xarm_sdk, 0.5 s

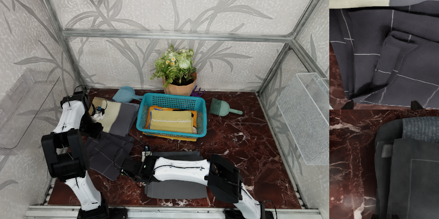R 181 129 43, 39 6 -92, 10 -99 -2, 15. L 322 394 112, -1 0 -100, -30 -95 0, 56. Camera -126 67 891, 62 -1 -78, 1 -100 2
right.set_servo_cartesian([180.9, 128.8, 43.1, -178.7, -23.4, 5.3])
right.set_gripper_position(133)
left.set_servo_cartesian([322.3, 394.4, 112.3, 179.7, 0.7, -17.7])
left.set_gripper_position(508)

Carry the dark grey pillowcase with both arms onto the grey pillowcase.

right.set_servo_cartesian([184.7, 124.9, 36.5, -180.9, -25.3, 4.6])
right.set_gripper_position(336)
left.set_servo_cartesian([322.1, 394.3, 112.3, 179.7, 0.7, -17.7])
left.set_gripper_position(514)
